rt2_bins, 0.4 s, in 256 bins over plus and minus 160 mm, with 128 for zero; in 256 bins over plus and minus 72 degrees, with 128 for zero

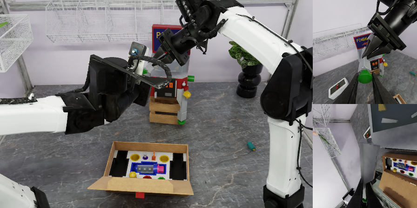R 340 4 326, 17 75 -63, -30 -57 -76, 8. L 275 36 319, 92 -36 -11, -38 -90 -20, 27. Camera -357 22 678, 81 -3 -58, -4 -100 0

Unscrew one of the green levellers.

0 128 128 128 128 128 128 255 127 128 128 49 159 124 209
